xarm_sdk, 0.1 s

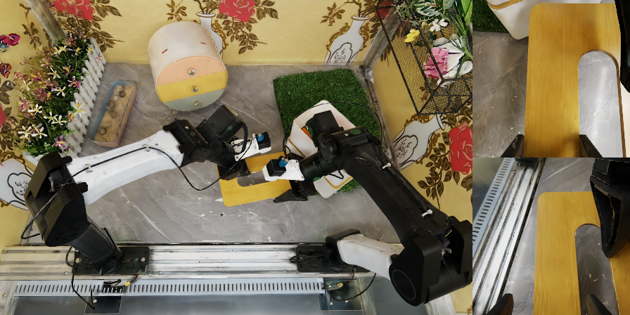R 155 -133 179, -15 70 -70, 98 20 -1, 65. L 227 -59 161, 12 -55 -83, -98 -21 0, 44. Camera -103 -20 846, 46 -2 -89, -1 -100 2
right.set_servo_cartesian([154.7, -133.2, 178.9, -179.4, -45.6, 101.2])
right.set_gripper_position(584)
left.set_servo_cartesian([226.6, -58.6, 160.8, -179.7, -34.1, -78.1])
left.set_gripper_position(397)

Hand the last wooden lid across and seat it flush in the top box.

right.set_servo_cartesian([158.4, -131.3, 167.3, -180.6, -45.7, 102.5])
right.set_gripper_position(579)
left.set_gripper_position(275)
